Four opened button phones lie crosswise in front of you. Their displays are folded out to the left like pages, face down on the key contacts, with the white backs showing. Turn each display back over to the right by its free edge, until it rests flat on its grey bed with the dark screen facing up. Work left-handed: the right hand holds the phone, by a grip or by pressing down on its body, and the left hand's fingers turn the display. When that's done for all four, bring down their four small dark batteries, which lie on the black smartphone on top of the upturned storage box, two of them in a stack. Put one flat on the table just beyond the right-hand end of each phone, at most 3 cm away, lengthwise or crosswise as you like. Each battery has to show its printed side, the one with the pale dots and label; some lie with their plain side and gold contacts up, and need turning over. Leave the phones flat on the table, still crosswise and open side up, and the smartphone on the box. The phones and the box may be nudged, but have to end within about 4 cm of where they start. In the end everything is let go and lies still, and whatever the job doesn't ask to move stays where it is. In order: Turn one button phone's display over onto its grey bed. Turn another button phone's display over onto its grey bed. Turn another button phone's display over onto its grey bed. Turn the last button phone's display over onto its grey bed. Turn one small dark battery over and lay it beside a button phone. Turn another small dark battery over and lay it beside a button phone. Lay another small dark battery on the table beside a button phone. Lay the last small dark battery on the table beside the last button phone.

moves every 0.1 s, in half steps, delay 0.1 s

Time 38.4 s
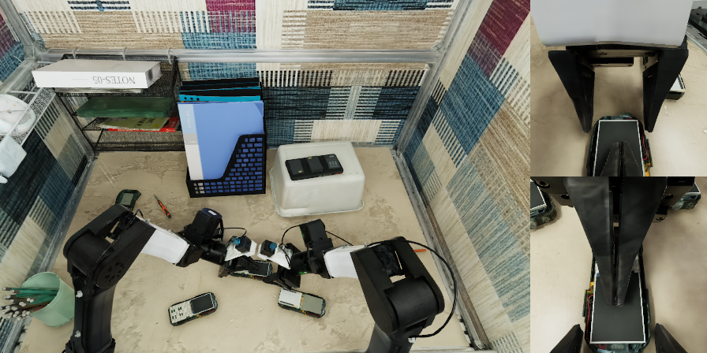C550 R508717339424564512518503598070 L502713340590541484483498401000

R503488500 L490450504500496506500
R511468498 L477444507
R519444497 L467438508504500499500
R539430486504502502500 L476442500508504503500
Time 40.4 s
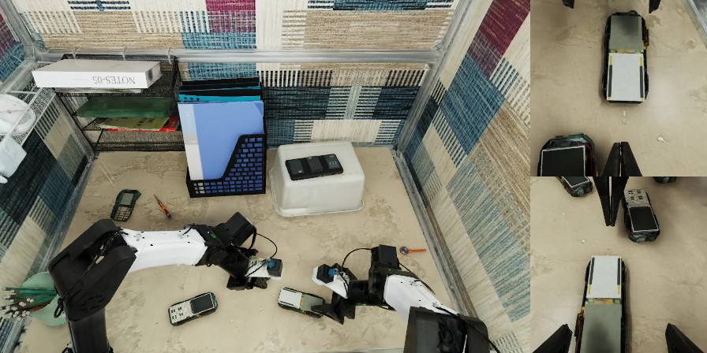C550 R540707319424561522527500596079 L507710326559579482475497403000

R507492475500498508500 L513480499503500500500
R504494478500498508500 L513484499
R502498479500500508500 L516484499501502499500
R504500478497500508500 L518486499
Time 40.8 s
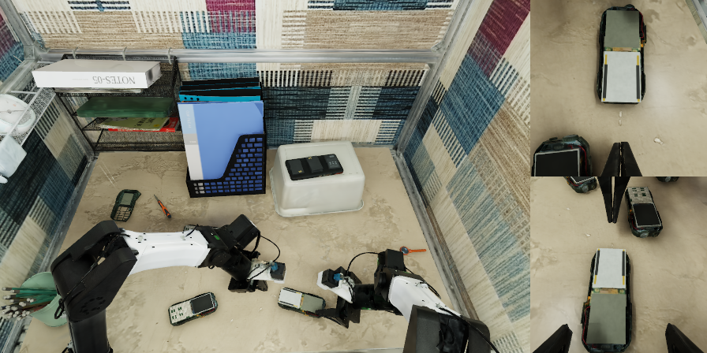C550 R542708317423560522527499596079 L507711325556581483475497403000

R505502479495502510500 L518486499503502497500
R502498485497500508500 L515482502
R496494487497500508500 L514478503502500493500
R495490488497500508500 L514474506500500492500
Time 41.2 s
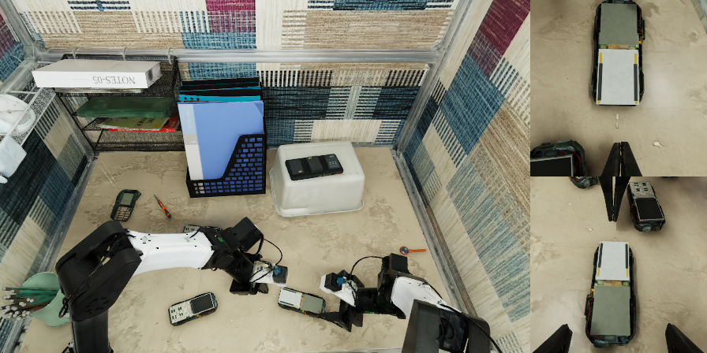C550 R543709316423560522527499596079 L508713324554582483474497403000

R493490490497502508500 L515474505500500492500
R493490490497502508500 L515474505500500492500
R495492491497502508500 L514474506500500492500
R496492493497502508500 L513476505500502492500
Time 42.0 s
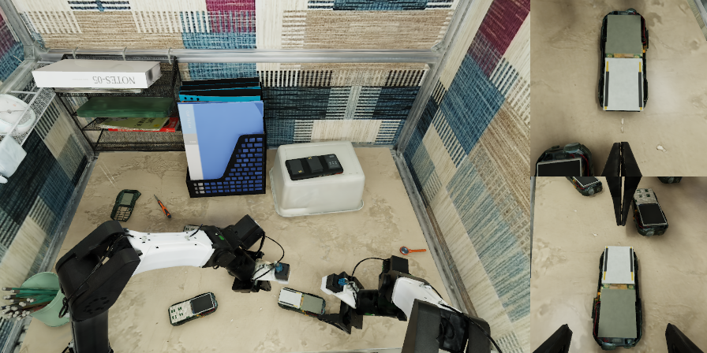C550 R543708315421558521527502596079 L509711325556581483474498403000

L501492499
L500492500
L500492500
L500494500
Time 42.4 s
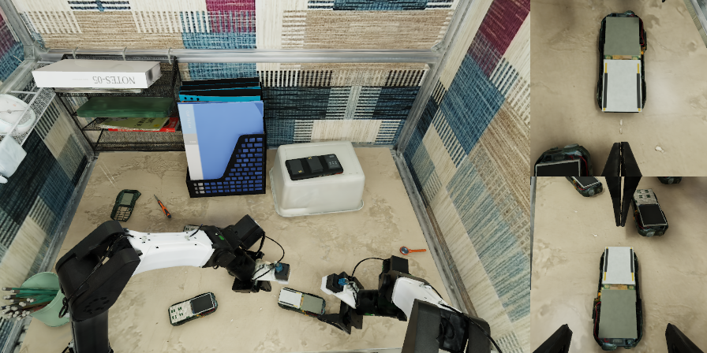C550 R542708315421557521527502596079 L509710325556581483474498403000

L500496500
hold
hold
hold
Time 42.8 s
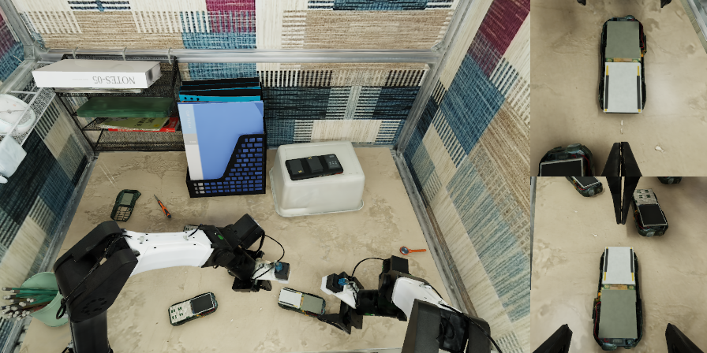C550 R542708315421557521527502596079 L510709325557580483474498403000

R500518500 L504510499501500510500
R499534501 L509518495505500517500
R499534501 L510518496505500517500
R500534506 L509530498504500516500
R501530510506502497500 L500546500499498517500
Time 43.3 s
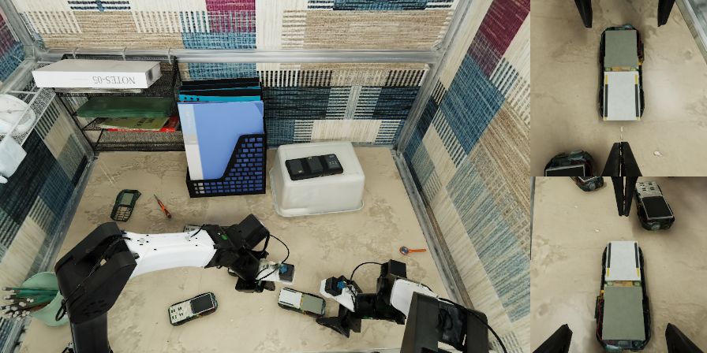C550 R542712314421557521528504596079 L512707324556582484472501404000

R500532508 L496552501498496515500
R500528508 L500546500498496513500
R501524510 L503536500501498510500
R501516510 L504538502500498503500
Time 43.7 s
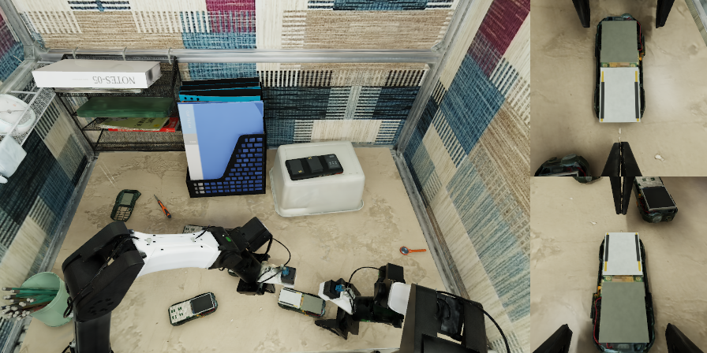C550 R542715314421558522529503596079 L512711323553583484472499404000

R501510507 L506540503497498497500
R500506506 L506544503496496493500
R500506503 L500544497493498495500
R499506501 L500538497494498500500
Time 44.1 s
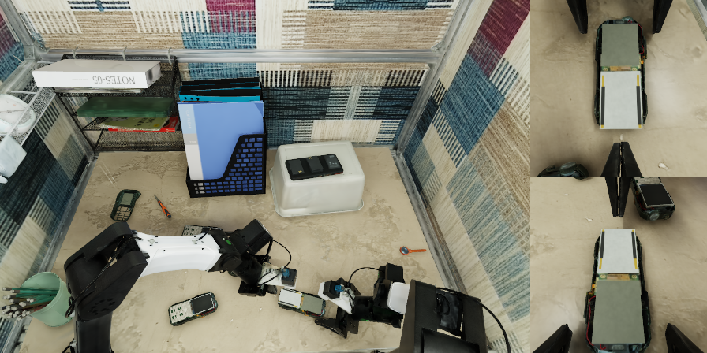C550 R542716315422558523529501596079 L513712323556582484472500404000

R499506501 L500530503
R500504500 L497528503
L496530501496498504500
L494530500496498504500
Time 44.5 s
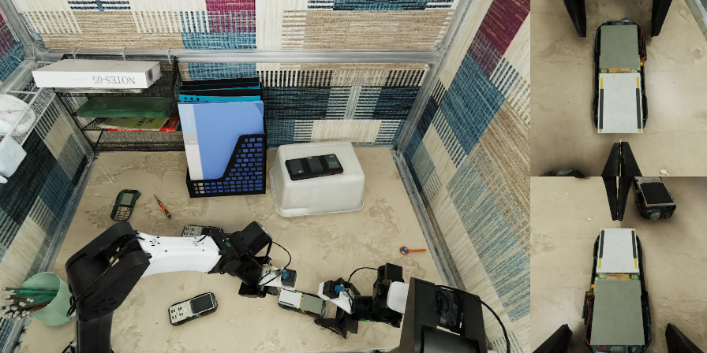C550 R542717315421558523529501596079 L514713323557580484472501404000

L493528498496498504500
L493518498
L497506500
hold
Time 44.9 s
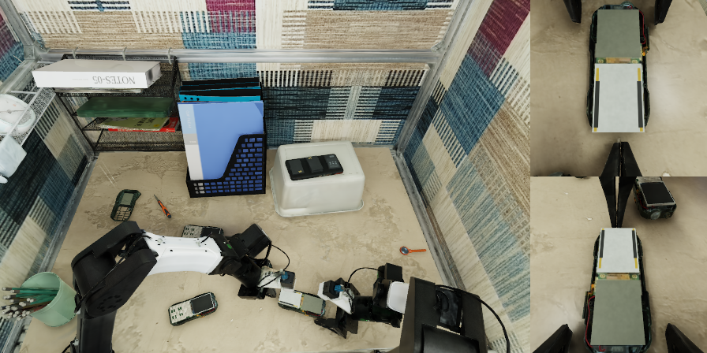C550 R542717315421558523529502596079 L513717323556581483473498404000

hold
hold
R500500500500500500464
R500500500500500500464
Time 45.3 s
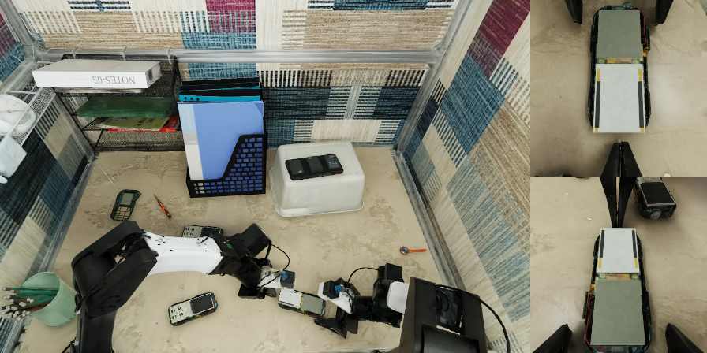C550 R542717315421558523529502596072 L513717323556581483473498404000

R500500500500500500480
R500500500500500500492
R500500500500500500492
R500500500500500500492
L511496498499498496500
L523492498496498490500
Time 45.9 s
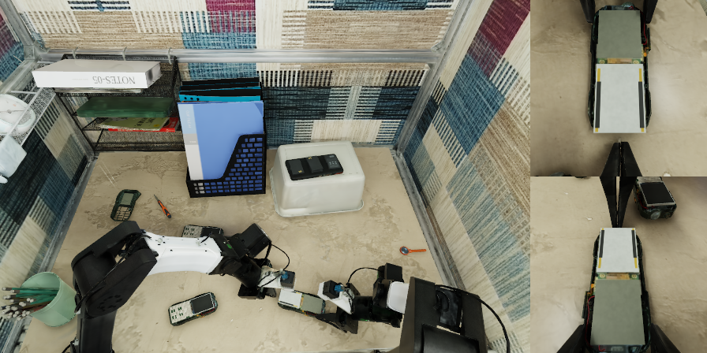C550 R542717315421558523529502596053 L513717323556581483473498404000

L529492496494498476500
L531496493490500466500
L527492491488500457500
L530482497488500454500
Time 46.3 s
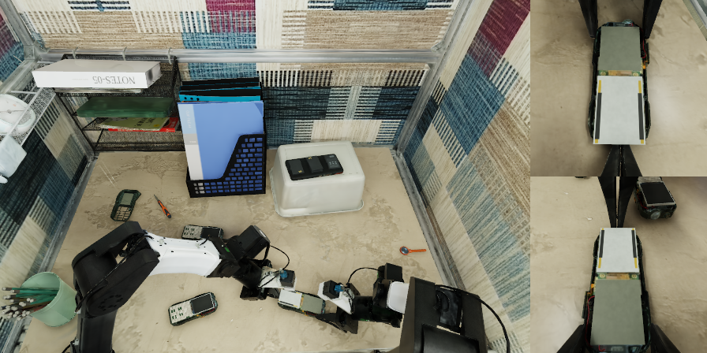C550 R542717315421558523529502596053 L515717322564574481474497403000

L531468496492502456500
L533456497495502459500
L536446497497504462500
L536440497497504464500
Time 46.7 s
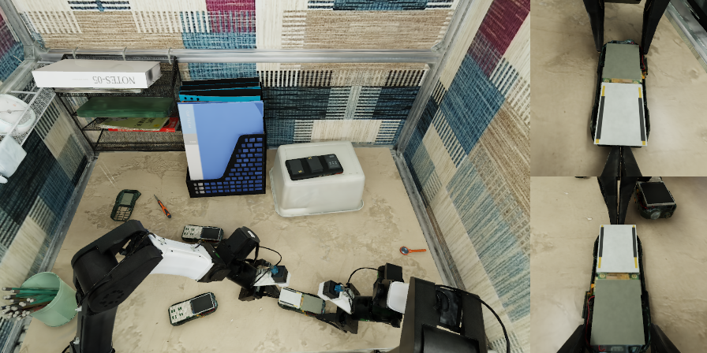C550 R542717315421558523529502596053 L516715322576562478476495403000

L528438498497504464500
L521442497497502467500
L516446496497502467500
L515442502497500467500
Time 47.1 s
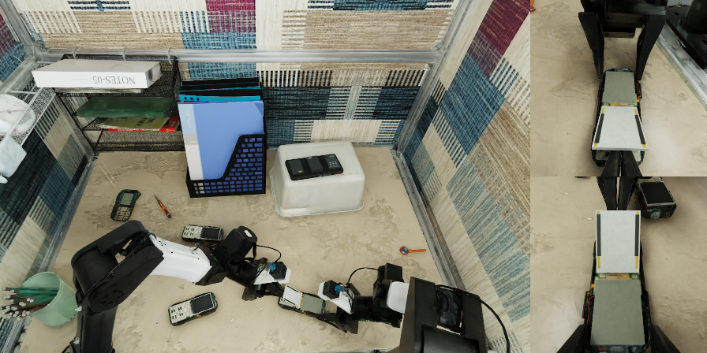C550 R542717315421558523529502596053 L519710321583550475474495404000

L520446504499500466500
L524452502500500467500
L533462497501502475500
L541476495502502485500
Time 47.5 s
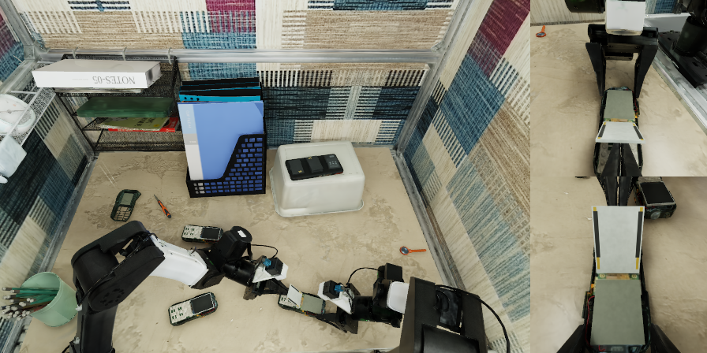C550 R542717315421558523529502596053 L521705321589538474474495403000

L546486491505500493500
L556488490507500499500
L563484492511500509500
L567486496512496519500
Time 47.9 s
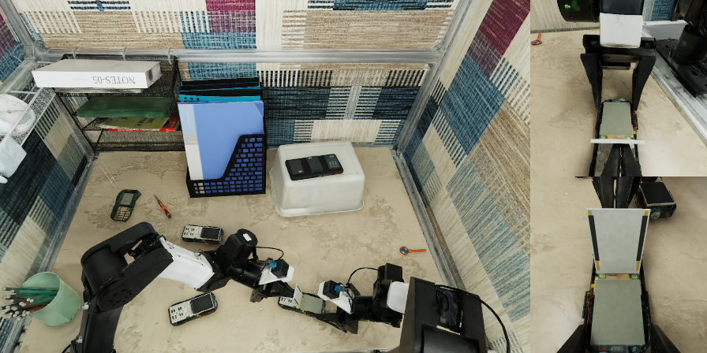C550 R542717315421558523529502596053 L526705319589536472472495404000

L560510497511494517500
L547534495508494515500
L527548497505494512500
L521548502504494510500
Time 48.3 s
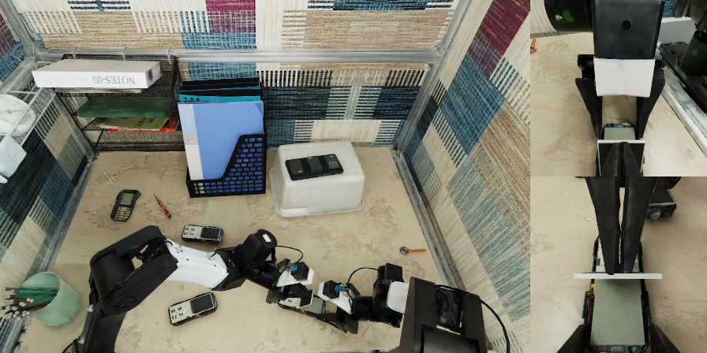C550 R542717315421558523529502596053 L535707317586543473472495404000

L524526505506496503500
L528512504507496499500
L525506504509496498500
L522504504510496496500
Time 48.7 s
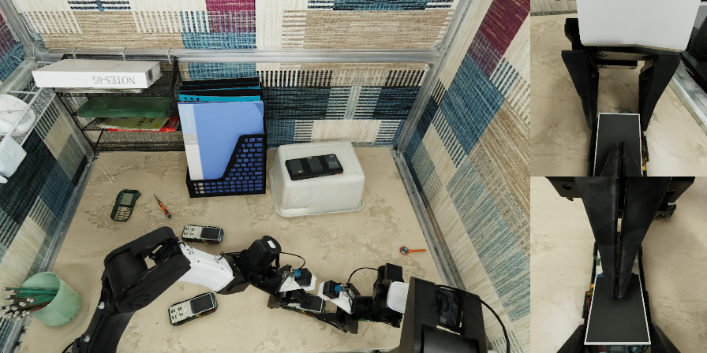C550 R542717315421558523529502596053 L536712317585545473473494404000

L522504507509496495500
L521506508509496495500
L520512507507498496500
L518514505506496497500
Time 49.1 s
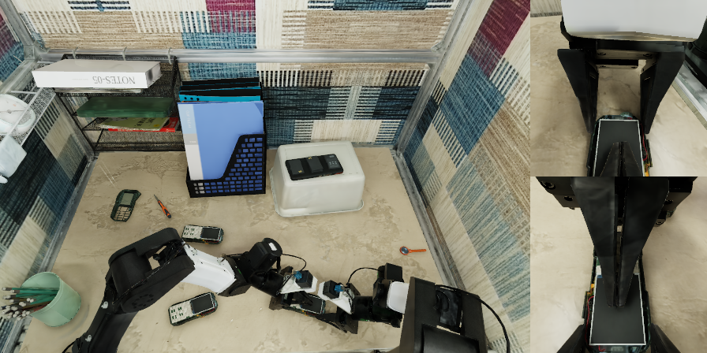C550 R542717315421558523529502596053 L537713317586544474473496404000

L515514505
L511514503503496503500
L510514502504496504500
L508514500503496506500
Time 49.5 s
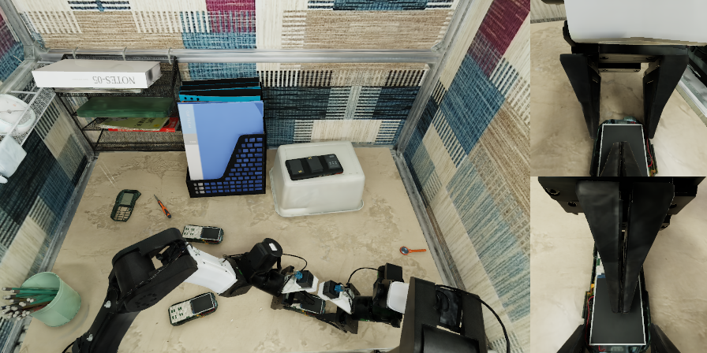C550 R542717315421558523529502596053 L538713317587542474472497404000

L507514502503496506500
L507514502503496506500
L506514500503496506500
L501514499
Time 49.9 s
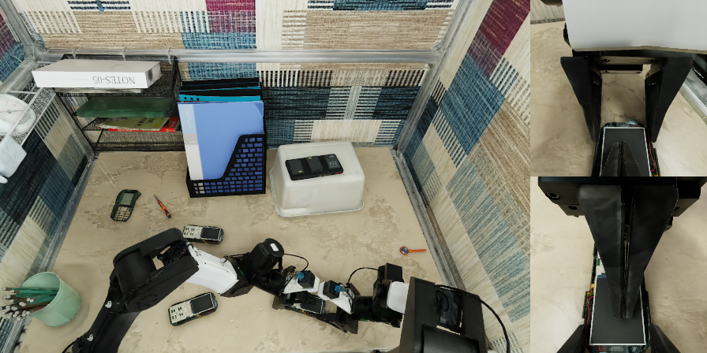C550 R542717315421558523529502596053 L539713317587543475473498404000

L497514500
L494514500
L494512500
L494512497
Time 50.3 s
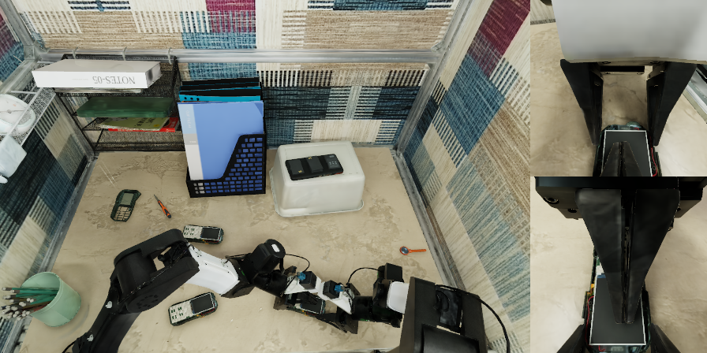C550 R542717315421558523529502596053 L540713317587543476474499404000

L494512497
L496512498
L496512498
R500498500500500500528 L496496498
R500496500500500500528 L496482498
R504476499500500500518 L492462500
R509458498 L486444502
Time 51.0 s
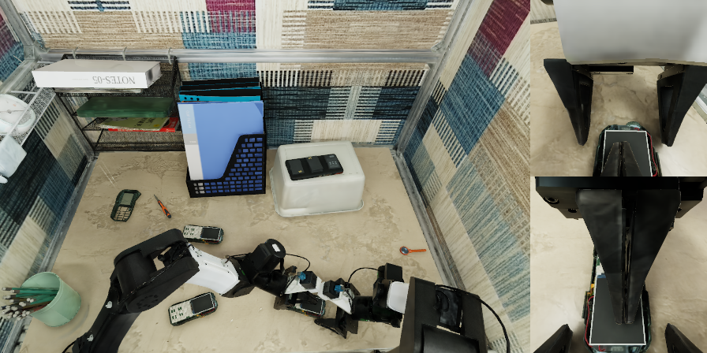C550 R542717315421558522529502596079 L540713317587544476474499404000

R508432515500504497496 L470436509499500499514
R509418530500510497500 L458430517502500493513
R503430527496510498500 L465430515503502489510
R496442537489518499494 L466414528507500478527
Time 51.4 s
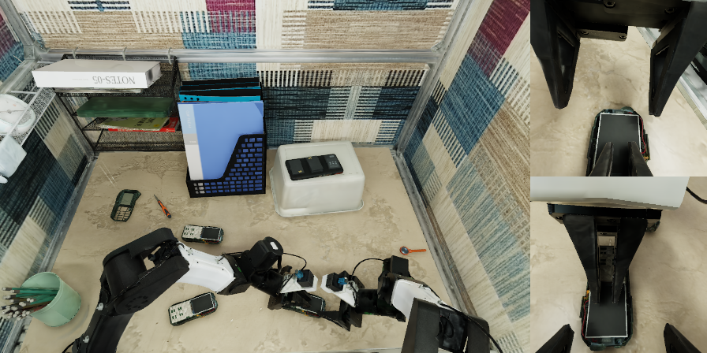C550 R544706319423558527531497595076 L533712317583551476477492403012

R488450546485524498494 L469398537508498471527
R489446565485530495500 L464386541509498465515
R499456561492526494500 L482384533512500462500
R498446586493536490495 L474362548512498454526
